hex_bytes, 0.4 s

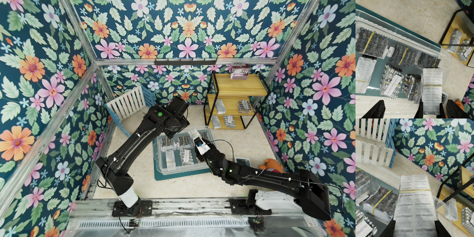R 116 679 395, -32 27 91, 82 -41 40, 42. L 4 592 422, 23 87 44, 79 -43 44, 73. Camera 885, 0 77 63, 100 0 0

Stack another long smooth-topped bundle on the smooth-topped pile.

8586FB80286A83878CB047C980786480080080034A
